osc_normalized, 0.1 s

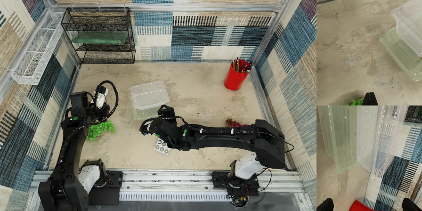R 244 9 182, 88 15 -45, 42 19 89, 80. L 286 280 179, 71 -27 -65, -36 -93 0, 0. Camera -186 28 925, 54 2 -84, 1 -100 -1

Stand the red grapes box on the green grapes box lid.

[-0.013, -0.017, 0.009, 0.005, 0.007, 0.023, -0.76, 0.000, 0.000, 0.000, 0.000, 0.000, 0.000, 1.00]
